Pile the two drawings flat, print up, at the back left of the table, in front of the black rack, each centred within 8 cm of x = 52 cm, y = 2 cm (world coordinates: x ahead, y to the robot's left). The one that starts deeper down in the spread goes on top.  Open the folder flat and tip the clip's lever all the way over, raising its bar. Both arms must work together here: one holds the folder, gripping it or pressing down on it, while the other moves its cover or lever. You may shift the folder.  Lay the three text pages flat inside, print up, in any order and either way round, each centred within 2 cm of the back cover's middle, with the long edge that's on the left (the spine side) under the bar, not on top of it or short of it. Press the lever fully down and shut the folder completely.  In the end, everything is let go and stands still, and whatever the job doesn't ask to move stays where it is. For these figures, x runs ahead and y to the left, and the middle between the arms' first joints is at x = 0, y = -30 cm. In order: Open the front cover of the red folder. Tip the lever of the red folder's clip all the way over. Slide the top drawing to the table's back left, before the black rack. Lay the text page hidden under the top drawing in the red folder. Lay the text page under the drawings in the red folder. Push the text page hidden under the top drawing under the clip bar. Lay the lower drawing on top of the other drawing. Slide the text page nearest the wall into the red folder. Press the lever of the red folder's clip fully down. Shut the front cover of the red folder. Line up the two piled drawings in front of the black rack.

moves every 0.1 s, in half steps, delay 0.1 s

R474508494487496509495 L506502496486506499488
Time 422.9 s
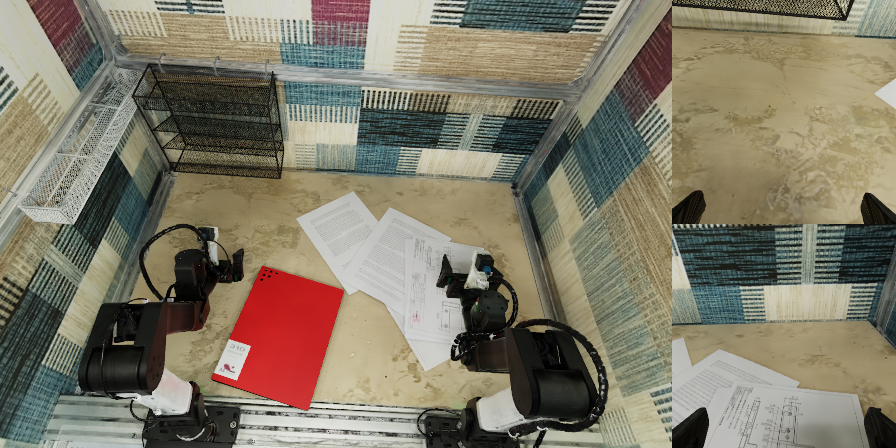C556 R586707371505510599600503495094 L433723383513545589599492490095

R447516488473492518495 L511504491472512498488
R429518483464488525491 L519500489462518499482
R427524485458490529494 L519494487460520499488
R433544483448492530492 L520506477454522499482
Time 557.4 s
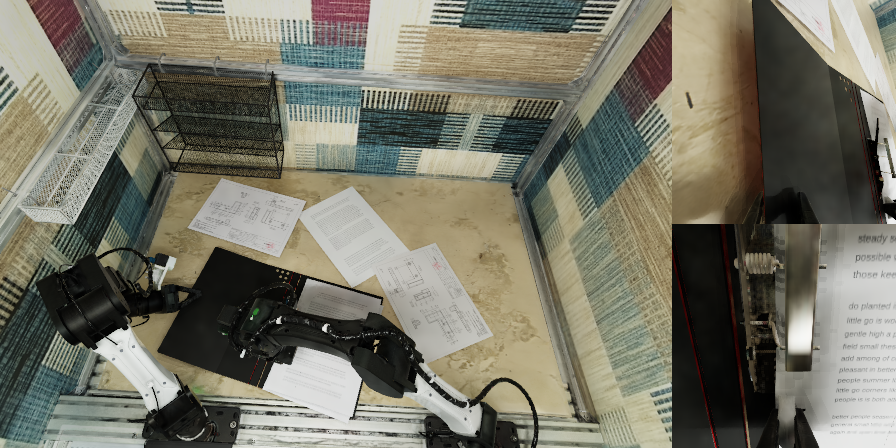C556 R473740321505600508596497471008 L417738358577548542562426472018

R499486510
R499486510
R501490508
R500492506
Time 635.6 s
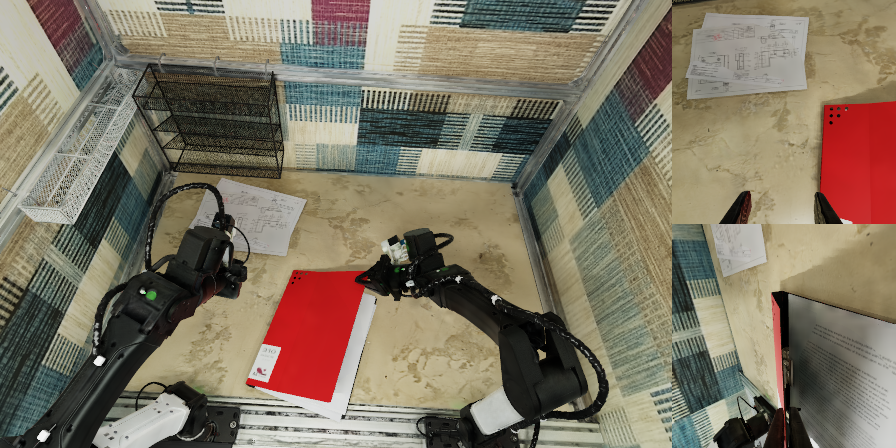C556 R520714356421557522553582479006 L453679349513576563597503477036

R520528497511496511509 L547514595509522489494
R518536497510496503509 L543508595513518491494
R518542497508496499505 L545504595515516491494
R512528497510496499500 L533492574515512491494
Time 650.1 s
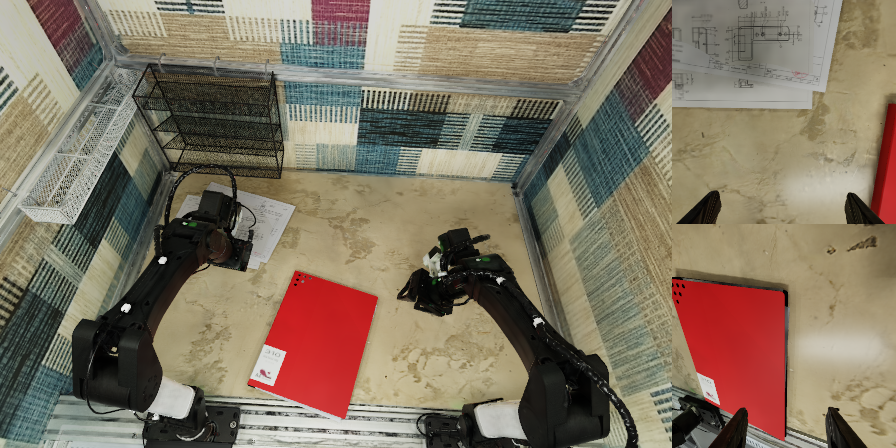C556 R548711343452587513583550474047 L442706367502593537598506481075

L529450514521504481500
L531450516521504481500
L531450516521504481500
L533450518523506482500
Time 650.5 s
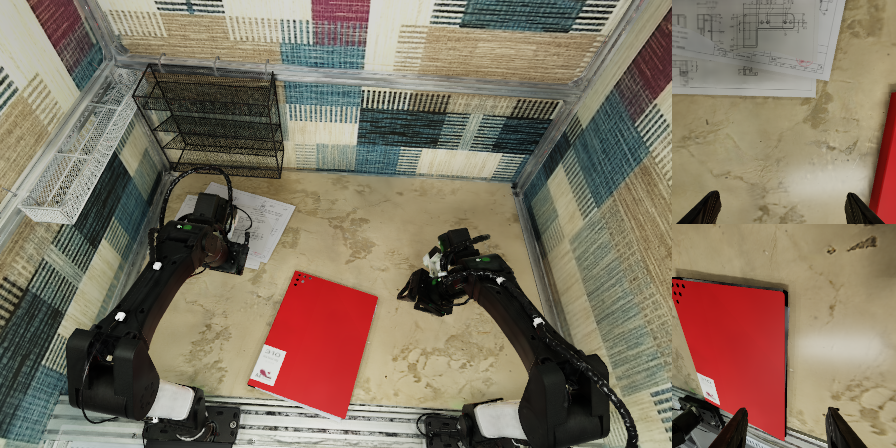C556 R548711343452587513583550474047 L441705364501594535598506483075

L534452522523506482500
L536454528525506482500
L536456532525506480500
L538456533525506480500
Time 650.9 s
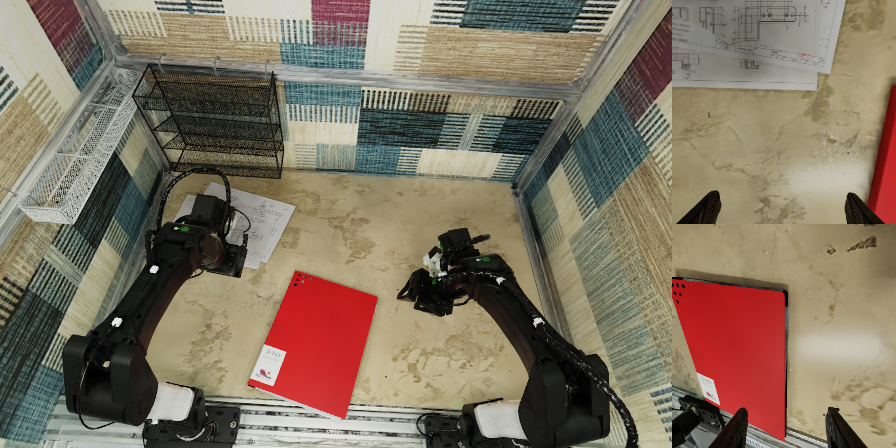C556 R548711343452587513583550474047 L440704362501594535598506483075

L539456535525506480500
L541456535525506480500
L539458535525506482500
L532464534521506484500
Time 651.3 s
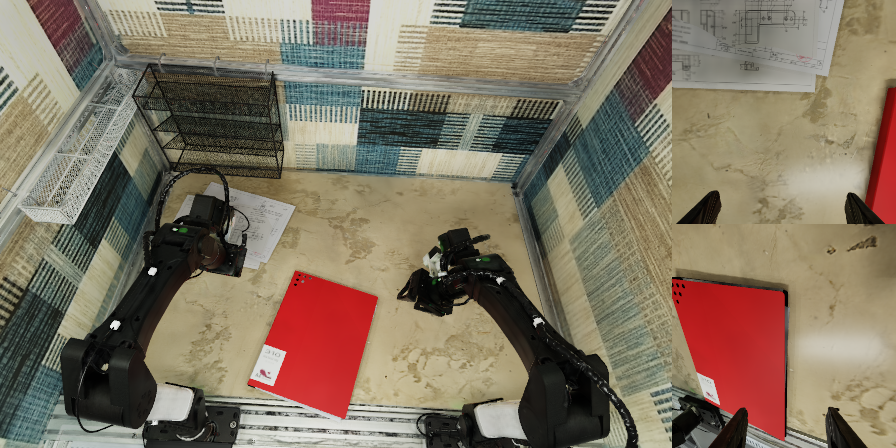C556 R548711343452587513583550474047 L441702363503593538599503484075

L526472530517506489500
L520480523511504491500
L511486517508502495500
L505492510
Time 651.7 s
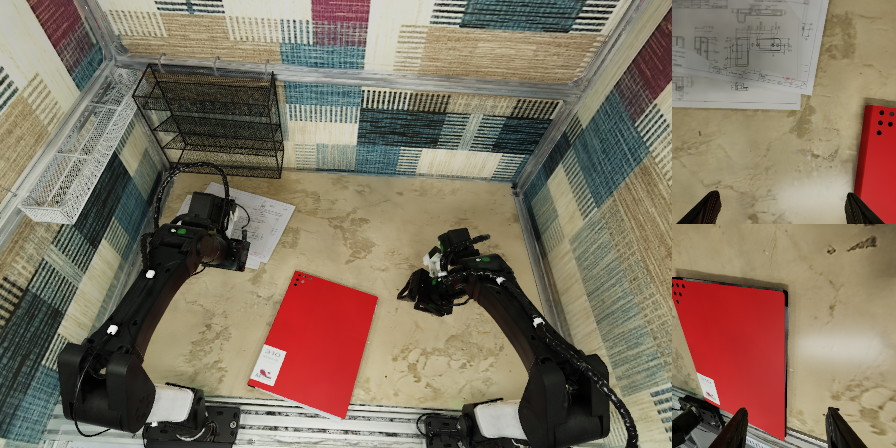C556 R548711343452587513583550474047 L444699366508590543598499482075

L500498504
hold
hold
hold
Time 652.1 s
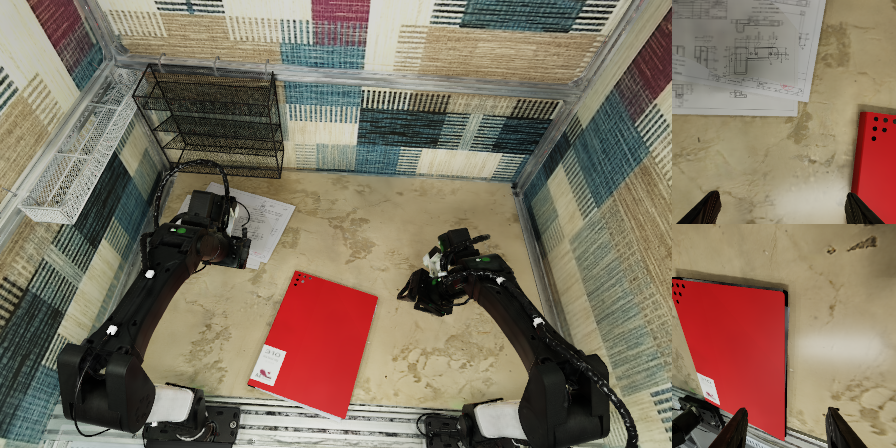C556 R548711343452587513583550474047 L445698367509589545598499482075

hold
hold
hold
hold
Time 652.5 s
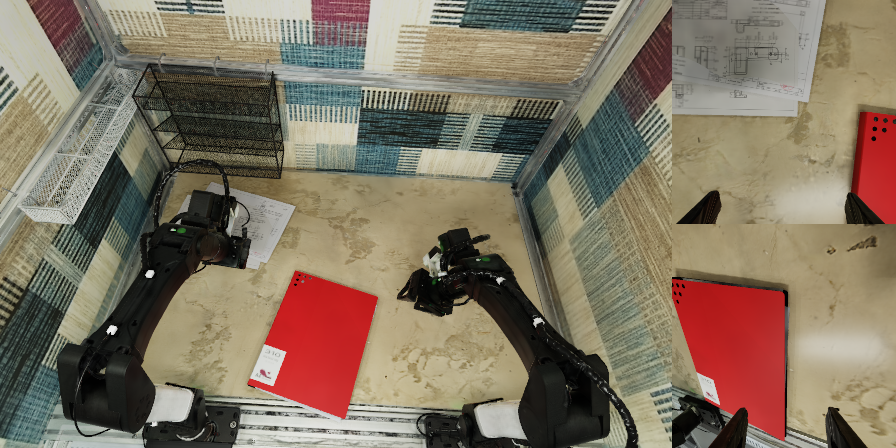C556 R548711343452587513583550474047 L445698367509589545598499482075

hold
hold
hold
hold
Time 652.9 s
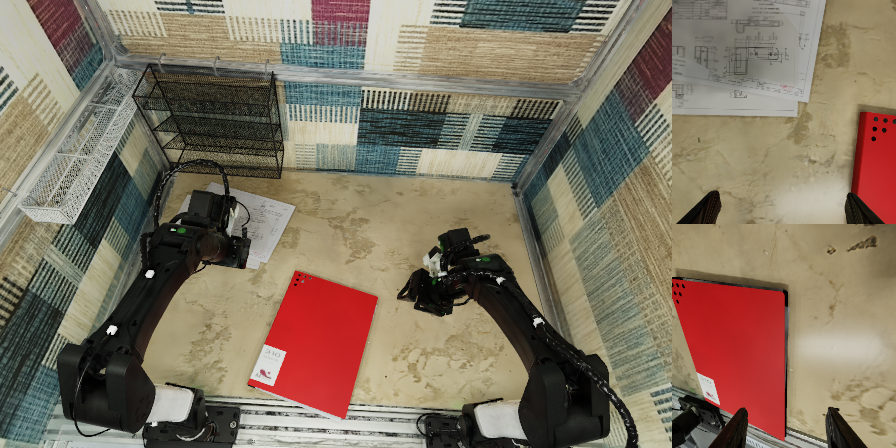C556 R548711343452587513583550474047 L445698367509589545598499482075

hold
hold
hold
hold
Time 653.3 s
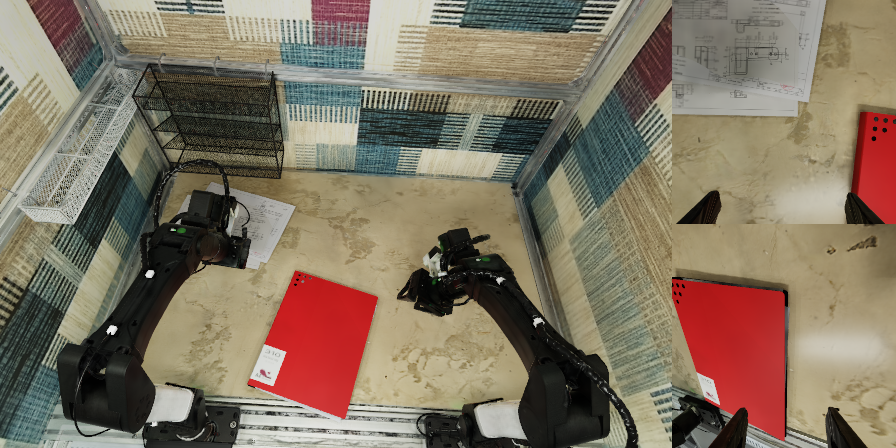C556 R548711343452587513583550474047 L445698367509589545598499482075

done
